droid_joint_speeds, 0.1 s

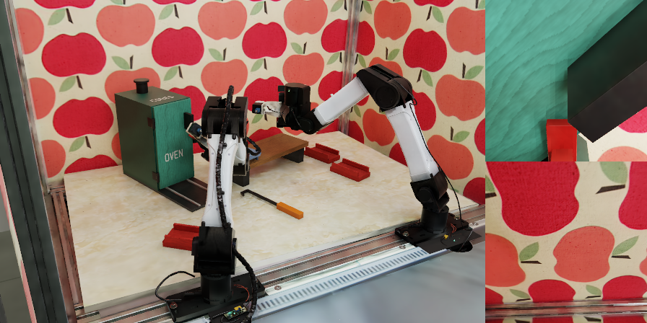R joints 25 119 77 43 46 -90, 559 -178 222, 93 -37 0, 0 0 100, 91. L joints -31 127 70 58 -49 -47, 534 136 144, 95 32 -1, 23 -65 73, 10. Camera -699 577 632, 83 -40 -40, -43 -90 0

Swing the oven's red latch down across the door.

[0.00, 0.00, 0.00, 0.00, 0.00, 0.00, 0.02, 0.01, 0.01, -0.02, 0.02, 0.01, -0.71, 0.99]
